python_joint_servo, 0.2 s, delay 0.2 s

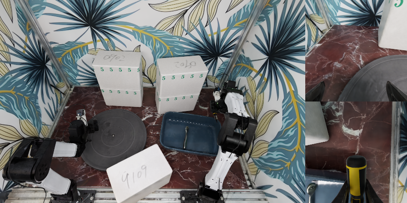R joints -19 116 100 -55 -6 -16, 445 -440 114, 31 -1 -95, -5 -100 0, 25. L joints -2 90 22 46 -13 -3, 387 320 87, 90 17 -39, 17 -98 -4, 94. Camera -109 -55 877, 63 -1 -78, 0 -100 2
right.servo_j([-0.338, 2.031, 1.741, -0.962, -0.096, -0.273])
right.gripper.move(0.025)
left.servo_j([-0.041, 1.572, 0.378, 0.802, -0.225, -0.048])
left.gripper.move(0.094)

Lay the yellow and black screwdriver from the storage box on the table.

right.servo_j([-0.404, 2.234, 2.024, -1.023, -0.109, -0.318])
right.gripper.move(0.000)
